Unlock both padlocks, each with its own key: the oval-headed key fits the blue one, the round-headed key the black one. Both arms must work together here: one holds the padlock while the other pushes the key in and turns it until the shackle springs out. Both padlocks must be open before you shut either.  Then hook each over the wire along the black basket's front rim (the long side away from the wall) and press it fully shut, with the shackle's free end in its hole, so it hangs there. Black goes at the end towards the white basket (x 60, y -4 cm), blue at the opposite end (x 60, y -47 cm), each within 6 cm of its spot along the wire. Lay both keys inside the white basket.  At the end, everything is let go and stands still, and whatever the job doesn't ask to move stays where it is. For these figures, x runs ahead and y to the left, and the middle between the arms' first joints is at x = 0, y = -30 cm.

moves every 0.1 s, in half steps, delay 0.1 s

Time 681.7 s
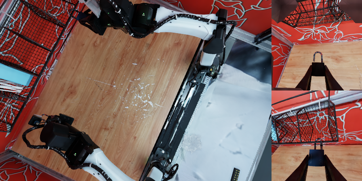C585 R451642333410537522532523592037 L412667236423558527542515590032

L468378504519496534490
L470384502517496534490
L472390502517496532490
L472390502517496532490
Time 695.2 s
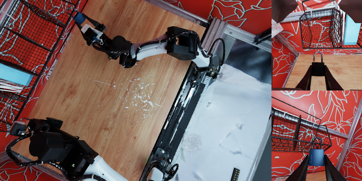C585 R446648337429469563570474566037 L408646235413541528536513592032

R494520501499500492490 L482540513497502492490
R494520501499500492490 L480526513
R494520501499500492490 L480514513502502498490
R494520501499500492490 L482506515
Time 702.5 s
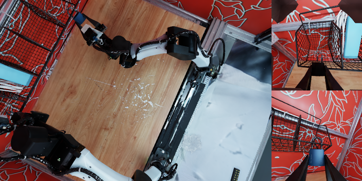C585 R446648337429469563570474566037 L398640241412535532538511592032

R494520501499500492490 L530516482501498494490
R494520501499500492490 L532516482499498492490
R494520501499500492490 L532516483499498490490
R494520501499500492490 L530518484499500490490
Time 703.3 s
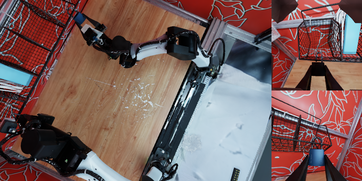C585 R446648337429469563570474566037 L402642239412534532537510592032

R494520501499500492490 L521508491497498490490
R494520501499500492490 L521508491499498492490
R494520501499500492490 L519508489499498492490
R494520501499500492490 L519508491497498492490
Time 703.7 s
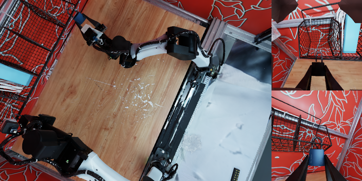C585 R446648337429469563570474566037 L403642238412534532537510592032

R494520501499500492490 L517506492497498492490
R494520501499500492490 L513506492497498494490
R494520501499500492490 L507504493
R494520501499500492490 L503504495
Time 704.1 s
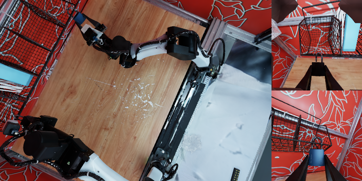C585 R446648337429469563570474566037 L404643237412537532537509592032

R494520501499500492490 L502504498
R494520501499500492490
R494520501499500492490 L502504500
R494520501499500492490
R494520501499500492490
R494520501499500492490
R494520501499500492490
R494520501499500492490
R494520501499500492490
R494520501499500492490
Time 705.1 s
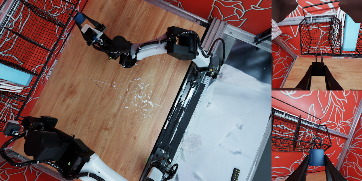C585 R446648337429469563570474566037 L405643237412537531537509592032

R494520501499500492490
R494520501499500492490
R494520501499500492490
R494520501499500492490
R494520501499500492490
R494520501499500492490
R494520501499500492490 L497492506511506507490
R494520501499500492490 L494478513522508513490
R494520501499500492490 L492482515531512518490
R494520501499500492490 L492484517535518519490
R494520501499500492490 L493484519539522523490
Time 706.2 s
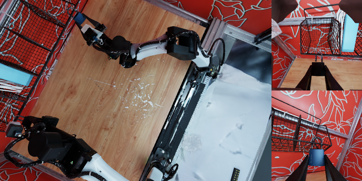C585 R446648337429469563570474566037 L405643237411531534537505593032

R494520501499500492490 L493484521540526525490
R494520501499500492490 L493482521540526525490
R494520501499500492490 L493480521538528527490
R494520501499500492490 L493480519538528527490
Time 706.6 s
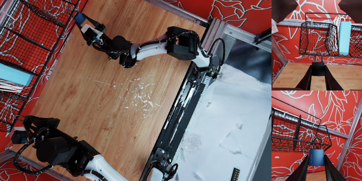C585 R446648337429469563570474566037 L404645238412518544544493590032

R494520501499500492490 L493480519538530529490
R494520501499500492490 L493480519539530531490
R494520501499500492490 L491480519539528533490
R494520501499500492490 L493480519539528533490
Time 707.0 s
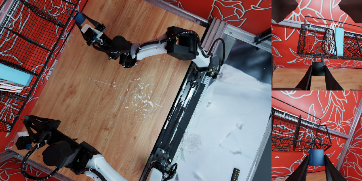C585 R446648337429469563570474566037 L404646238416503554553483583032

R494520501499500492490 L492480515539528533490
R494520501499500492490 L494482513539528533490
R494520501499500492490 L495486509539526533490
R494520501499500492490 L497490506537526533490
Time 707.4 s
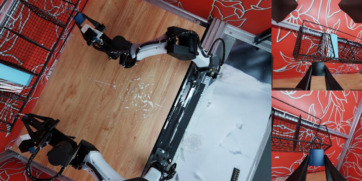C585 R446648337429469563570474566037 L402646240423485561563475574032

R494520501499500492490 L499494504537524531490
R494520501499500492490 L498498502528520524490
R494520501499500492490 L494500503521514519490
R494520501499500492490 L490500501514512514490
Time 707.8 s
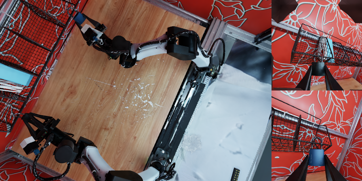C585 R446648337429469563570474566037 L402648241430467564572471564032

R494520501499500492490 L488504502510510513490
R494520501499500492490 L486508502508508511490
R494520501499500492490 L482514502507506509490
R494520501499500492490 L484512500505504507490
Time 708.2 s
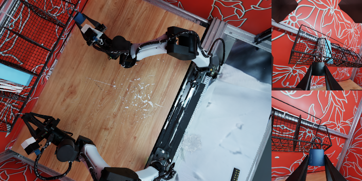C585 R446648337429469563570474566037 L401648241434461564575471559032

R494520501499500492490 L484512500503504506490
R494520501499500492490 L486514498
R494520501499500492490 L486514498
R494520501499500492490 L486514498
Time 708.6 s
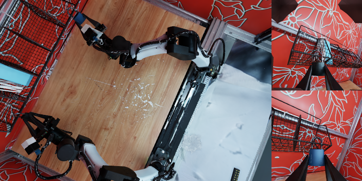C585 R446648337429469563570474566037 L401648241435459564576471558032

R494520501499500492490 L486514498
R494520501499500492490 L486512498
R494518501499500492490 L488512500
R494520499499500492490 L490512499
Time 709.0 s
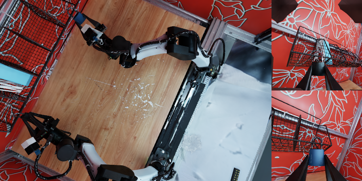C585 R446648337429469563570474566037 L401648242438457566578474556032

R494520501499500492490 L490514499497498494490
R494520501499500492490 L490514499499498494490
R494520501499500492531 L492514499499498494532
R494520501499500492531 L492512499499498494532
R494518501499500494527 L492512499499498494527
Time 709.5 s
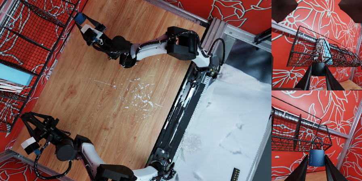C585 R444654337427474563568469566066 L399652242436461566577471557061

R508480501501500508500 L505484495
R520442499501500520500 L516460496506500513500
R522436499501498524500 L518454496506500515500
R520438497501498522500 L518456496506500515500
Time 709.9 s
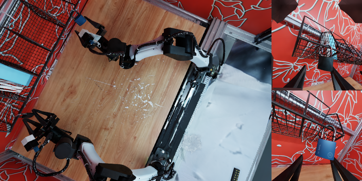C585 R443659337425479563566465566067 L397655242434465566575468558062

R522436499501500524500 L520454495506500515500
R522438499501500522500 L522456497506502515500
R533452489500502518500 L530468486504502512500
R541474478501502510500 L539478476503502510500
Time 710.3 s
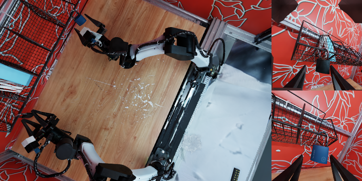C585 R445653337427473563569470566067 L399652241436460565577471557062

R544494468502500502500 L542496466502500502500
R540502456503498495500 L539506458503498495500
R529500458508494487522 L529508462508496483528
R522496467513494478522 L520504471511496476528
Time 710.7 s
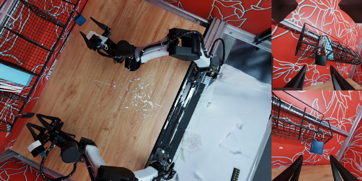C585 R451655333426474562567467567072 L403655237434461564575469558068

R512488484518494471512 L514494484516496468515
R503488492523490463500 L507492493519494461500
R495494495526488454500 L504498499520494453500
R491504495527488450500 L503506506519494449500
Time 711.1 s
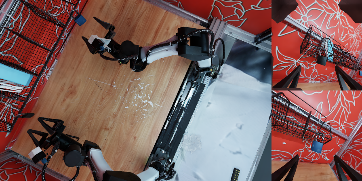C585 R453651329420480557559453566088 L405651232426465557567453557089

R492510503527488446500 L503514508519496445500
R493516505529488446500 L503520506519494445500
R492518503529488444500 L503524504518494443500
R494512501527488446500 L505526503518494443500
